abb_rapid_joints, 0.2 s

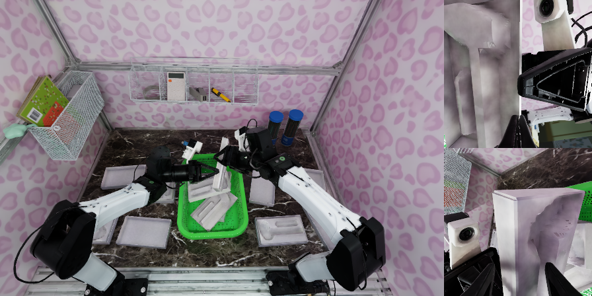R joints 25 80 72 -28 -24 44, 340 -61 276, 48 68 -56, 12 -68 -72, 53. L joints -31 92 55 30 54 -59, 298 -35 268, 7 -99 -7, -41 -10 91, 2. Camera -109 -32 876, 64 -4 -77, -5 -100 1
T_ROB_R: MoveAbsJ [25.4,80.5,71.6,-27.9,-23.9,43.7], vmax, fine, tool0;
T_ROB_R: g_MoveTo 53.2;
T_ROB_L: MoveAbsJ [-30.9,92.4,54.6,30.2,54.4,-59.0], vmax, fine, tool0;
T_ROB_L: g_MoveTo 1.5;

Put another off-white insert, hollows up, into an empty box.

T_ROB_R: MoveAbsJ [25.4,80.5,71.6,-28.0,-23.9,43.6], vmax, fine, tool0;
T_ROB_R: g_MoveTo 54.1;
T_ROB_L: MoveAbsJ [-31.0,92.0,54.4,30.3,54.1,-59.1], vmax, fine, tool0;
T_ROB_L: g_MoveTo 0.0;
